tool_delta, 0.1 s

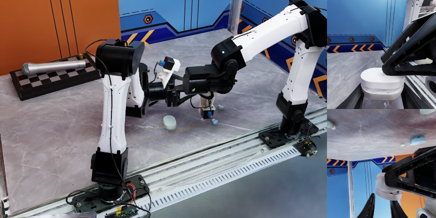R 113 620 956, -26 47 84, -97 -10 -24, 24. L 91 661 965, 98 -1 19, 19 -3 -98, 57. Camera 790, 0 61 79, 100 0 0

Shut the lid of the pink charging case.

R504498501501503499499 L500500500500500500489
